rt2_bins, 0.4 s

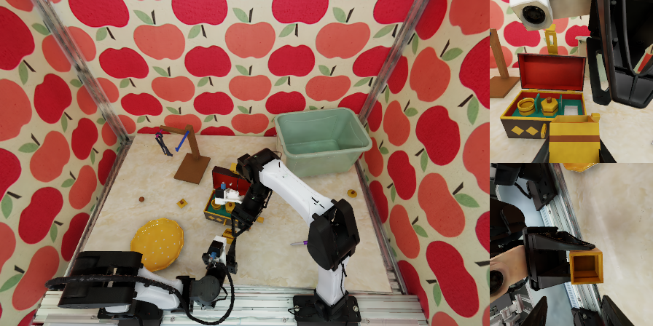R 184 -32 200, -52 42 -75, 69 -31 -65, 54. L 173 -2 151, 96 -29 -7, -28 -96 6, 33. Camera -87 -64 885, 61 2 -79, 1 -100 -1

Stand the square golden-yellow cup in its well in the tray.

0 128 128 128 128 128 128 108 128 128 128 128 128 128 255
